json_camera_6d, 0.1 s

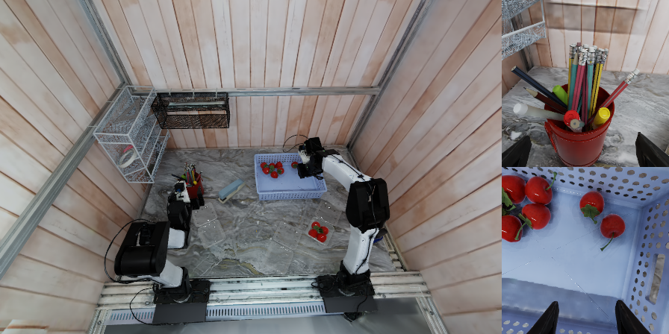R 262 28 989, -4 26 97, 97 -23 10, 53. L -278 105 909, -10 -65 75, 99 -11 3, 94. Camera 900, -1 -63 -78
{"right": {"position": [0.262, 0.028, 0.989], "rotation": [-0.244, -0.939, 0.242, 0.969, -0.225, 0.100], "gripper": 0.053}, "left": {"position": [-0.278, 0.105, 0.909], "rotation": [-0.058, -0.752, -0.656, 0.994, -0.106, 0.035], "gripper": 0.094}}

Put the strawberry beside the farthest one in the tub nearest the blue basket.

{"right": {"position": [0.253, -0.010, 1.047], "rotation": [-0.210, -0.950, 0.230, 0.978, -0.208, 0.035], "gripper": 0.054}, "left": {"position": [-0.278, 0.105, 0.909], "rotation": [-0.057, -0.752, -0.657, 0.994, -0.106, 0.035], "gripper": 0.094}}
